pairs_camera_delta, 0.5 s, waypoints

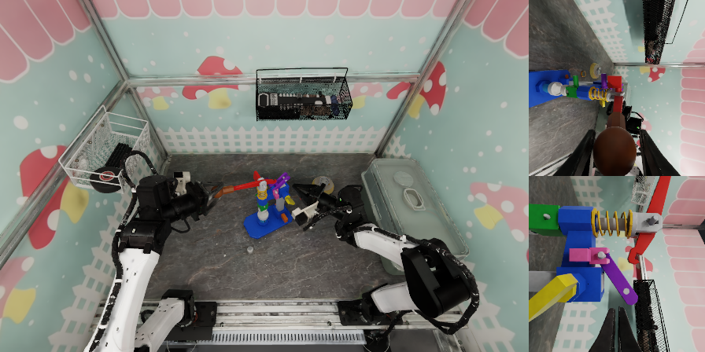R 111 39 788, -83 -44 35, -2 -60 -80, 2. L -138 46 670, 70 -31 65, 28 -72 -64, 42. Camera 883, 0 -63 -78

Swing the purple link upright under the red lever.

R: position x=+1 y=-2 z=+8 rotation rx=-1.0 ry=+0.6 rz=+0.2 grip=+1 | L: position x=+0 y=-1 z=-4 rotation rx=+0.2 ry=-0.7 rz=+0.6 grip=-1
